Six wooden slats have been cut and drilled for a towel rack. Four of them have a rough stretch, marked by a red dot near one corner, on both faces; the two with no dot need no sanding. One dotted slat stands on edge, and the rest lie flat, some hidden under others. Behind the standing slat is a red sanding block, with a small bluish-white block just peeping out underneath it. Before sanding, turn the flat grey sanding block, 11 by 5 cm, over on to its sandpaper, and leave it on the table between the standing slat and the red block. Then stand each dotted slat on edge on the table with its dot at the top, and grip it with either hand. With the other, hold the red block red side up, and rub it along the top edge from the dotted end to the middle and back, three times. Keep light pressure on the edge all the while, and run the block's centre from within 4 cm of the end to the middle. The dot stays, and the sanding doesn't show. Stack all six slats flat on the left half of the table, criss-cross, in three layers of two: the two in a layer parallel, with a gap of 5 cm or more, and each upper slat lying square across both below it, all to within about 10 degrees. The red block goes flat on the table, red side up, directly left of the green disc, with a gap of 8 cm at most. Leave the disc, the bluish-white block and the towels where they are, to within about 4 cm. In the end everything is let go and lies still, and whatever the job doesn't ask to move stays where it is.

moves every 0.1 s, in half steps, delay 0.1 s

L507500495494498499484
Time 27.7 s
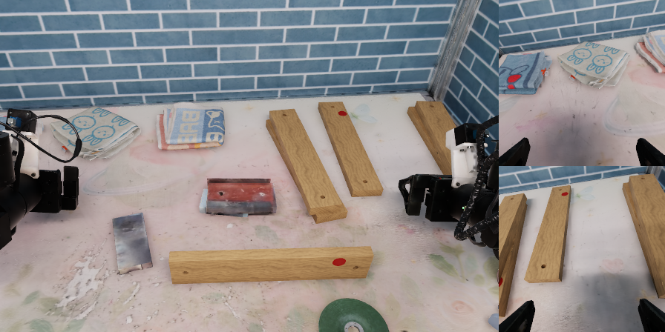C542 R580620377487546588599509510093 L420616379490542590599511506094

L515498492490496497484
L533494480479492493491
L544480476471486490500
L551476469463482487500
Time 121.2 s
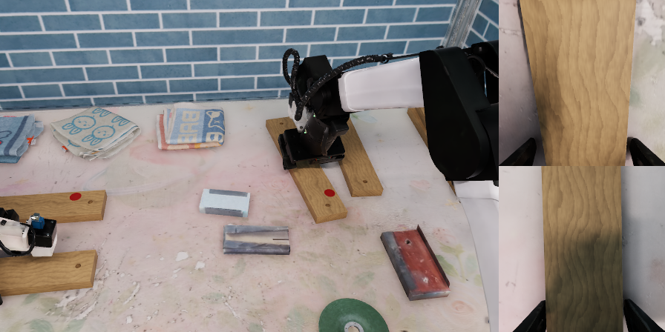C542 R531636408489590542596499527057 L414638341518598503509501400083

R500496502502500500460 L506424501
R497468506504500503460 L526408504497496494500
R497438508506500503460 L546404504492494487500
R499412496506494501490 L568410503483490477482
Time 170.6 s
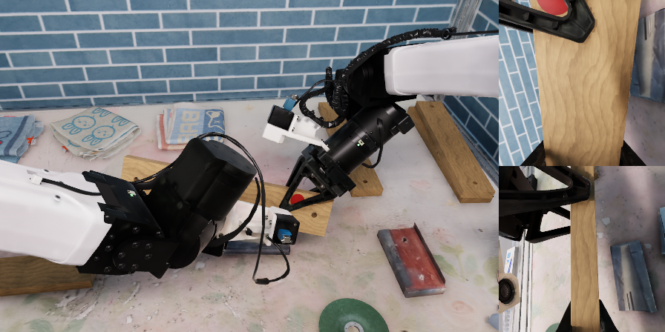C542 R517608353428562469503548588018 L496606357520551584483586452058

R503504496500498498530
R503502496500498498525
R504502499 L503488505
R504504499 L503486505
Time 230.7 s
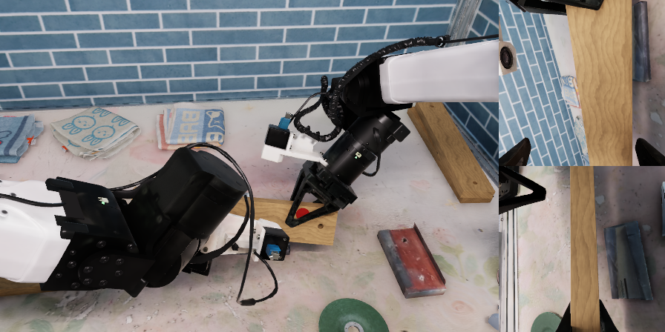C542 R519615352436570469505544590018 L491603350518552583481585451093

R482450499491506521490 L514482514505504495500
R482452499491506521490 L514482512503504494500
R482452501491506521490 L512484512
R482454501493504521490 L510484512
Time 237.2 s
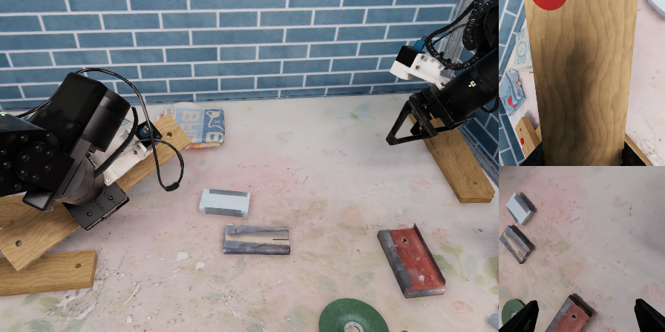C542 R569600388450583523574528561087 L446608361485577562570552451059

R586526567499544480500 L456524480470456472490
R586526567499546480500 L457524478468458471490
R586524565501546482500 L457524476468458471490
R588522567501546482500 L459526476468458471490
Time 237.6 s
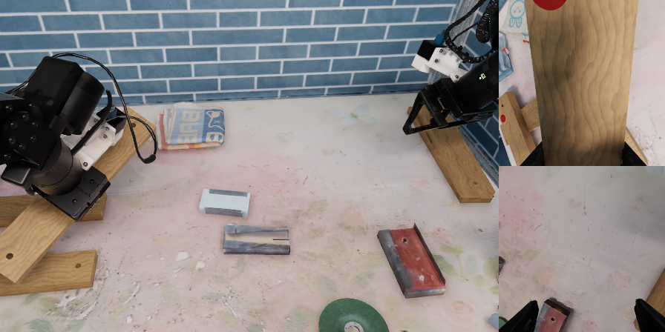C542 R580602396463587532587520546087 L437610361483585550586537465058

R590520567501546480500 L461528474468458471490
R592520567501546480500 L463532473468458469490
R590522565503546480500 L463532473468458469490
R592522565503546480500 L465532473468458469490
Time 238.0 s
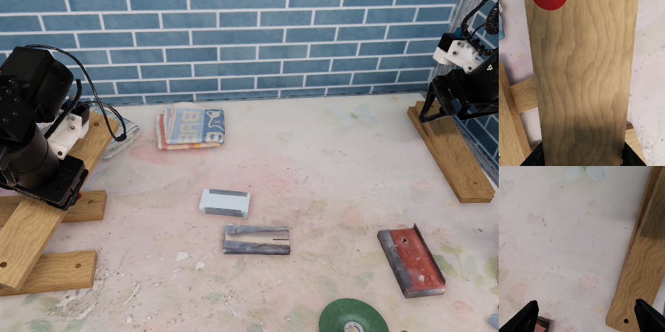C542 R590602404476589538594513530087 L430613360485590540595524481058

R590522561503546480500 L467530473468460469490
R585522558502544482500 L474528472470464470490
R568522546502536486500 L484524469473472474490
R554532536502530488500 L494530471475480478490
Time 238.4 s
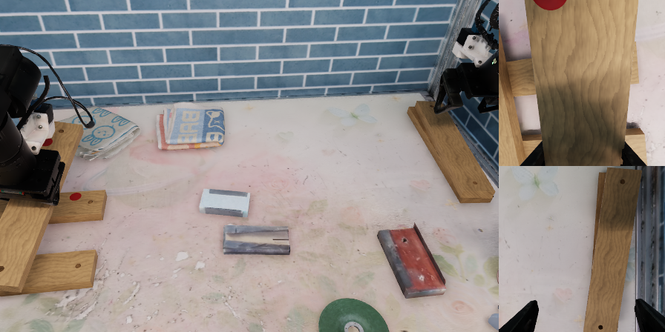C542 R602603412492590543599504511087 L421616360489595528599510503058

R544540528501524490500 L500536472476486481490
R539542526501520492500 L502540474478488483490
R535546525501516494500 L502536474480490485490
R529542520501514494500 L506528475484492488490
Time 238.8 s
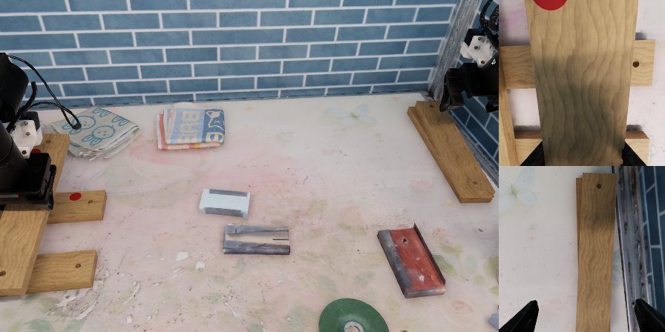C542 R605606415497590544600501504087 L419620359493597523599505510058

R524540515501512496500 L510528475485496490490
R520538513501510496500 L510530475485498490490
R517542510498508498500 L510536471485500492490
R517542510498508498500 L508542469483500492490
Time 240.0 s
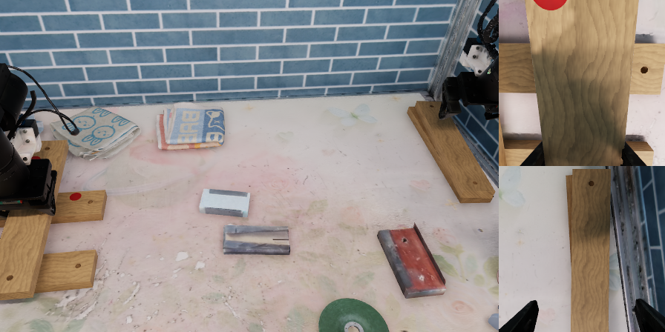C542 R607610416500589545600499502087 L419624360494597523599503513058

R510520503 L508516471487500494490
R506510501 L505510478490500497490
L502504488
L501502496
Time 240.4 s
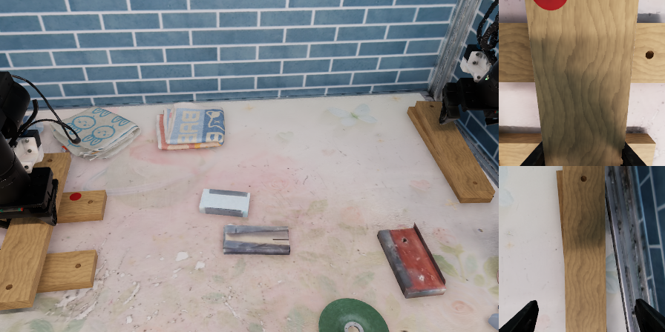C542 R608613417502590544600498499087 L420626357497598517599501513058

hold
hold
hold
R498512500 L497508504500502500490
R500522500 L497514506502506500490
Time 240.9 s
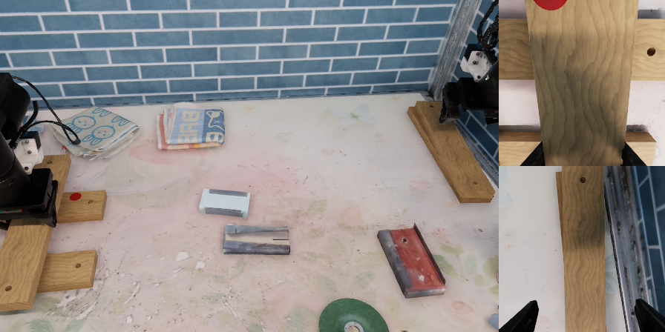C542 R609613417502590544600498499087 L420627356497599516599501513058

R500544500 L497524508502506502490
R499552504 L499526510504506503490
R501554506 L498522514506506501490
R503530510 L500512516506506501490
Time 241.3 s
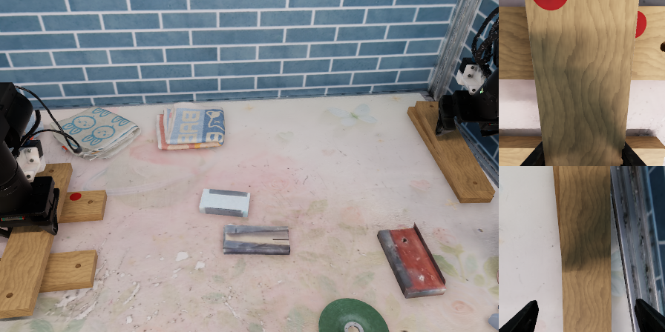C542 R608621415501591542600499499087 L420631355497599514599501512058

R502522512506500499500 L500508516508506501490
R502516512506500499500 L498508516508506501490
R503520508 L498510514506506501490
R503520506 L498510512504504501490
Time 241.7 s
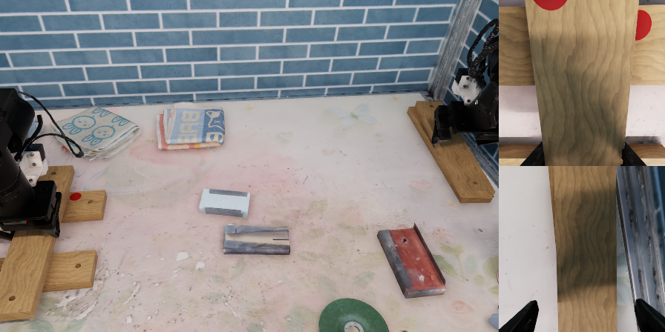C542 R608626416502590543600499499087 L420633356497599515599501512058

R501520506 L498508512504504501490
R501518506 L501506510504504501490
R501518506 L499508508
R501512504 L499506506
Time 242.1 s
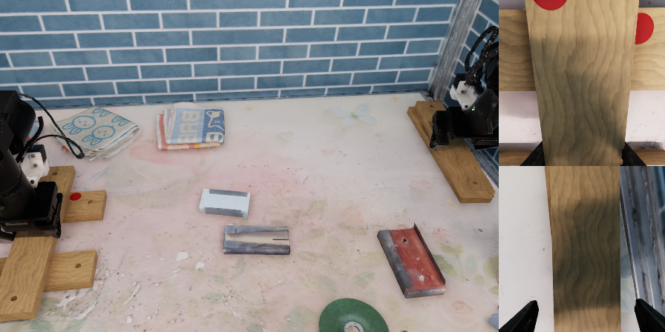C542 R608628416502590544600499499087 L420634357497599516599501512058

R501510504 L499506504
R500510502 L500506502
R500508502 L500506502502502502526
R500508502 L500504502502502502526
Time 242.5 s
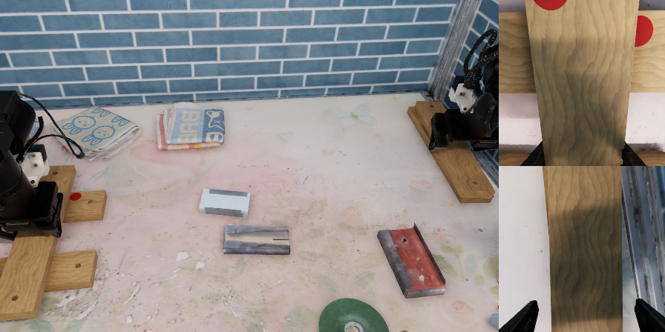C542 R609630416502590544600498499087 L420634357497599517599501512059

R500504502 L500504502502500500524
L500504498
L501504494
L501502494
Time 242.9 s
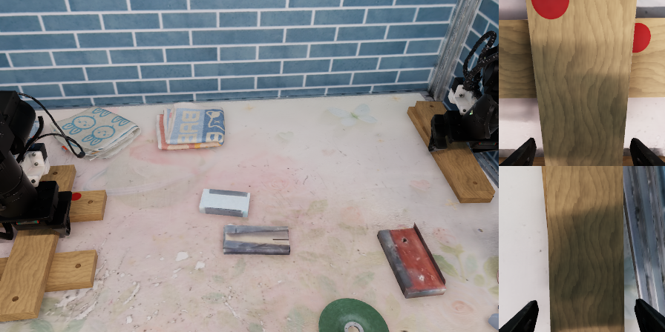C542 R609630416502590544600498499087 L420634358497598519599501511084

L501502496
hold
hold
hold
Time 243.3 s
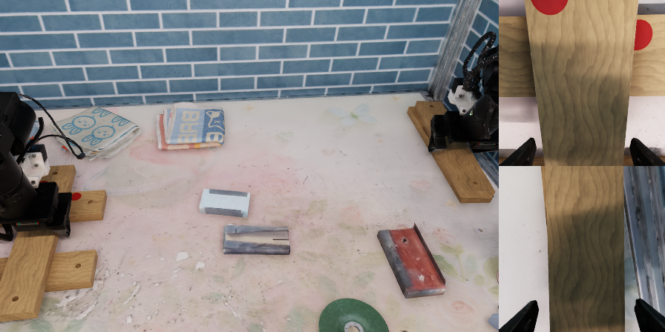C542 R609631416502590544600498499087 L420634358497598518599501511084

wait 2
R500498502502500500460 L500486498
R500498502502500500460 L500470498
R500498500500500500460 L508442499499500496500
R498498500500500500460 L515412508503500492500
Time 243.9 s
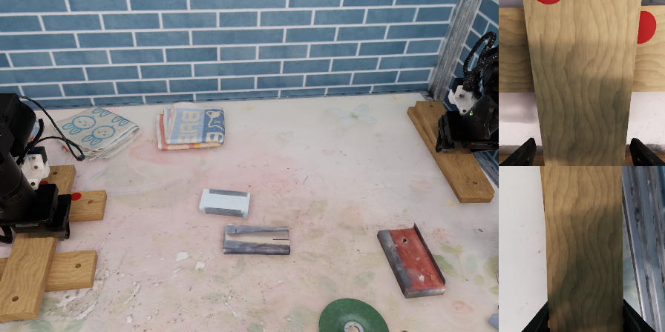C542 R609631417502590544600498499057 L420634356497599516599501511084

R498498500500500500460 L516414514507500491500
R500468502502500500460 L537418511507500479500
R499438504504500501490 L556430506502500468500
R480414495503498508490 L574430508502500456510
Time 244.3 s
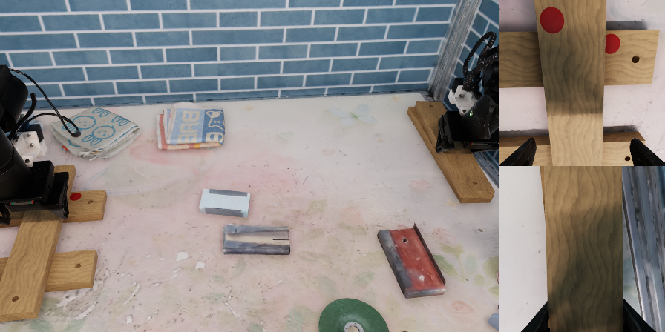C542 R609631416502590544600498499058 L423624358503598518599495511084

R461394487504496515490 L585426514507500450510
R437402477506496527490 L585430514507498449506
R416408466507496535490 L585432514507500450500
R416412466509496536490 L573436514508500457500
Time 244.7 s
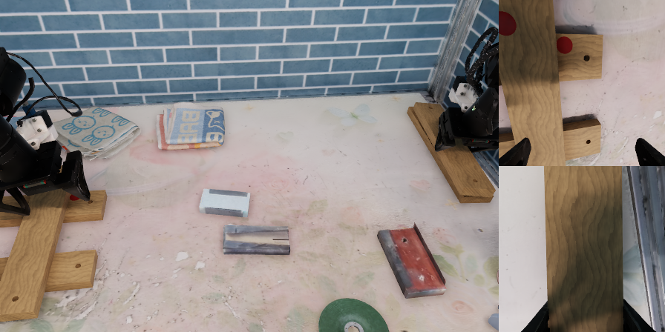C542 R605628413496592539600506497058 L433618360523596518596474511093

R408412467511496538490 L570440516508500459500
R399412474515494540490 L568446516508500459500
R392410475515494540490 L568446516510500461500
R388408476516492543490 L568450520510500459500
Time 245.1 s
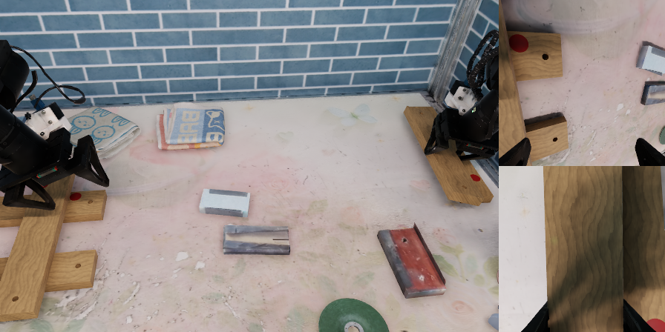C542 R596626405481591536597522495058 L442613361541590518590457511093

R386406478518492545490 L569452524512500459500
R392404481520492545490 L567456526512500459500
R393400485524494546490 L567460524512500459500
R394394489526494546490 L568466520510500457500
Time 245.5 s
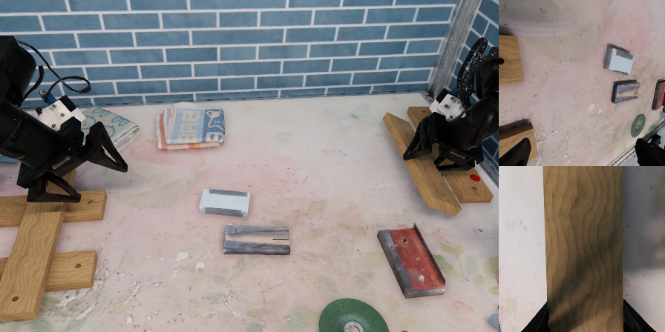C542 R581624396463587533591542492058 L452609363557579522580440510093

R394394489528494544490 L566468517508500459500
R392394489528492546490 L568466520508500457500
R391394489528492548490 L570464522508500457500
R392396489526492548490 L568466522508502459500
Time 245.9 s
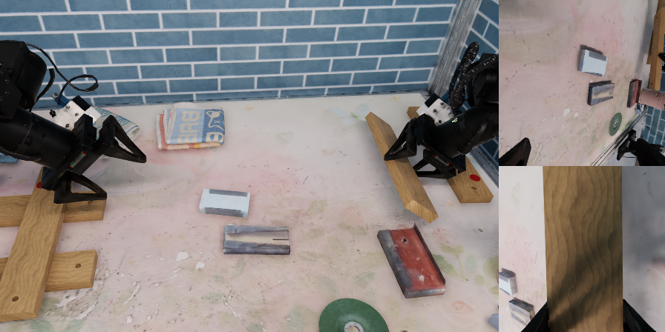C542 R569620391449579534582557491058 L460607365570568523568427509093

R393396487525492550490 L566466521508502457500
R391394485527492552490 L566466521510502457500
R393394483527492550490 L564468521508502457500
R391390483527492552490 L565464523508502457500
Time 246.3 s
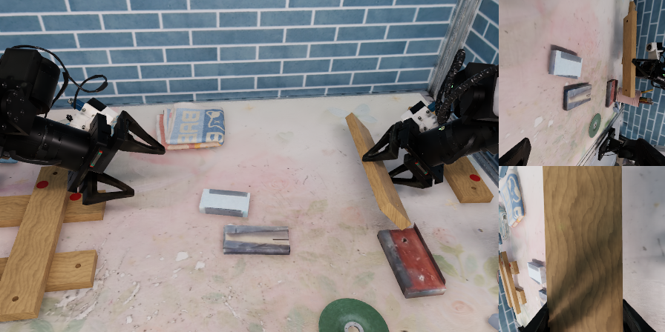C542 R556618384436569534570571488058 L469606366580555524554416509093

R391388485529492553490 L565460525510502457500
R395386485531490553490 L563460523512502457500
R395386483531490555490 L563458523512504457500
R395384483531490555490 L563454525512504455500
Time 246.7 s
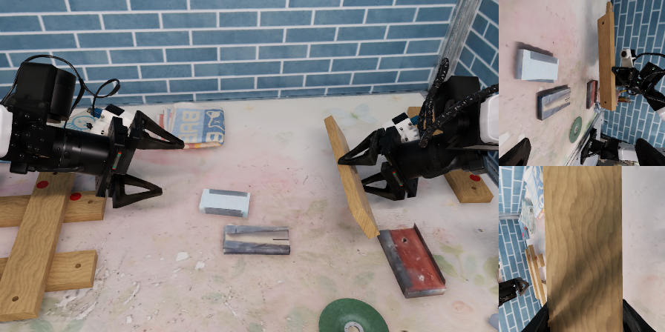C542 R544616379427558536557581486058 L477605367588541525541409509093

R399382484533490555490 L561452525514504458500
R398378482535488555490 L561448523516504458500
R400372482537488556490 L562446521516504458500
R424376493538488544490 L544446516517502466500
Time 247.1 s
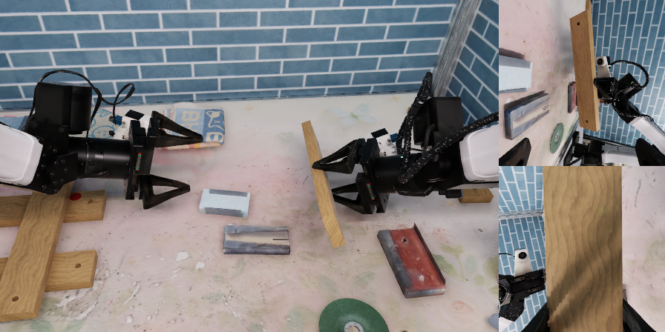C542 R530614373417542537538591482058 L487603371594523525522403508093

R428372492541490542490 L541448512517502468500
R432374493541490542490 L543448512516502472500
R430382484539492542490 L548456515515502476500
R432392484537492538490 L548462515513500480500
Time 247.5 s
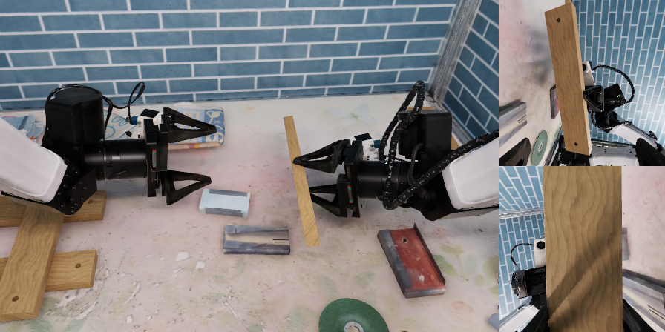C542 R522609370412529537525596484058 L493601372596513525511401506093

R445400490536494533490 L540458520515498482500
R458410498536498529490 L533454523514498484500
R469416502535500523490 L525456522514496486500
R471418502535500521490 L522462517514498490500
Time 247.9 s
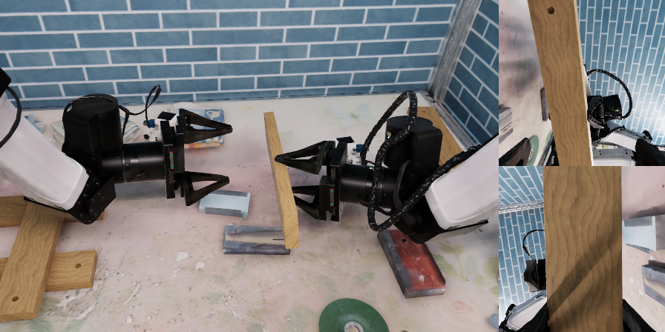C542 R515606367408518536513598484058 L498600372597507524506400506093

R474420500536500519490 L522468515511498491500
R474422498536500519490 L522472515511498493500
R474426496534500519490 L524474515511498493500
R474426496534500519490 L524476514511498495500
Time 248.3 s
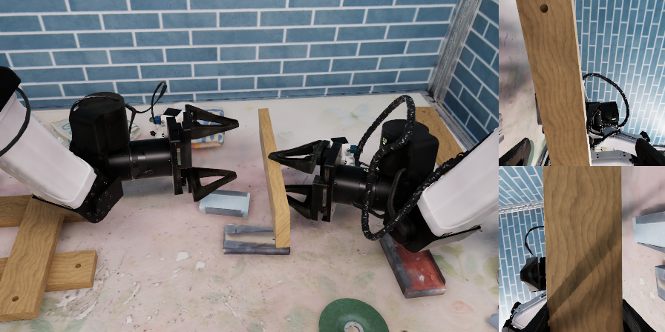C542 R512604366408514536509599485058 L501599373597505524504400505093

R480426499534500517490 L520476513511498495500
R486428502534500515490 L514476512511498495500
R489428505535500513490 L509478511509498495500
R492430503533500513490 L507480511509498495500
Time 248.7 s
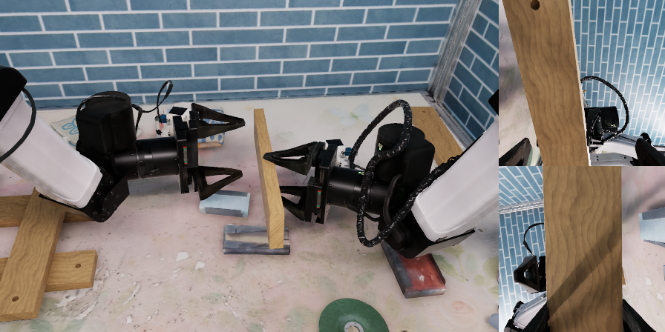C542 R510603365407511536506599485058 L503599373597505524504400504093

R492432503533500511490 L507480511509498495500
R492434503533500511490 L507480511509498495500
R492436503533500511490 L507480509509500495500
R494442503529500510490 L505484505506500497500
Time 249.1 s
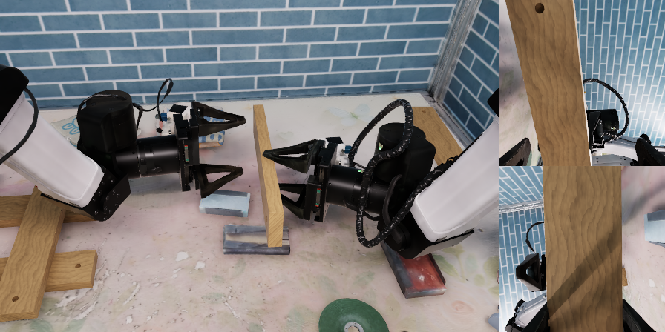C542 R509602365407509537504599488058 L503598375597503525503400503093

R495448503525500508490 L502490500
R497458504520500505490
R499468504514500504490
R499474504512500504490
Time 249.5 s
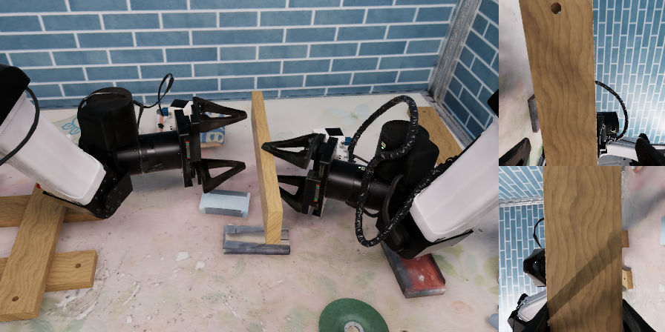C542 R509597365407503537502600496058 L504596375597502525502400500093

R500484502508500501490
R500494502
hold
R500504500
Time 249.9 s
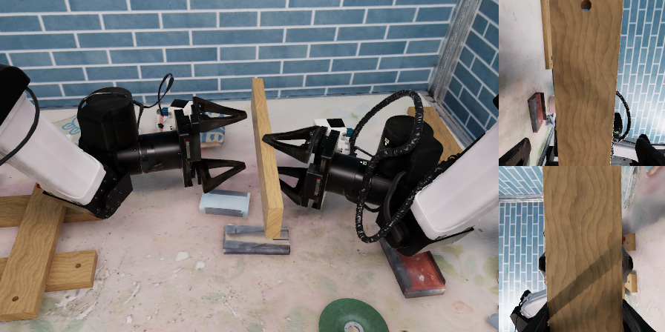C542 R509595366407500537500600501058 L504596375597502525502400500093

R500508500
R500508500
R500508500
R500506500
R500506500
R500506500
R500506500
